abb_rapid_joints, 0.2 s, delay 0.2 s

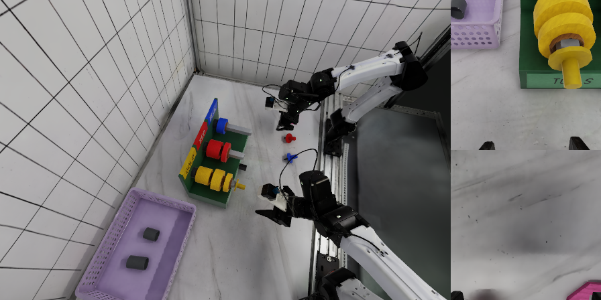R joints 14 69 42 -43 9 9, 254 -272 78, 37 -8 -93, 3 -99 10, 92. L joints -52 65 40 -24 -39 -36, 264 139 150, 81 -2 -59, -2 -100 0, 49. Camera 317 346 798, 15 -48 -86, -96 -28 -1
T_ROB_R: MoveAbsJ [13.7,68.8,42.5,-43.3,9.4,9.1], vmax, fine, tool0;
T_ROB_R: g_MoveTo 92.1;
T_ROB_L: MoveAbsJ [-51.6,65.3,39.9,-24.1,-38.9,-36.1], vmax, fine, tool0;
T_ROB_L: g_MoveTo 48.8;

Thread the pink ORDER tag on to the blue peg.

T_ROB_R: MoveAbsJ [-15.4,77.4,53.0,-66.3,0.2,-12.6], vmax, fine, tool0;
T_ROB_R: g_MoveTo 92.4;
T_ROB_L: g_MoveTo 49.8;
